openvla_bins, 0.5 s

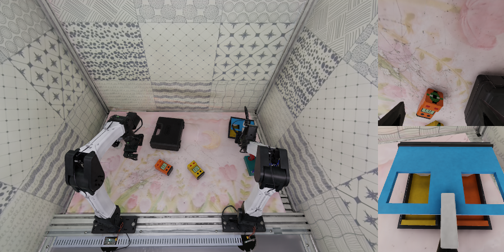R 341 67 1001, 16 -14 98, 98 16 -13, 0. L -283 140 856, 5 65 76, 7 -76 64, 92. Camera 878, 1 -63 -78

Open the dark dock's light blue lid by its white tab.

132 96 118 118 127 129 0 128 128 128 128 128 128 253
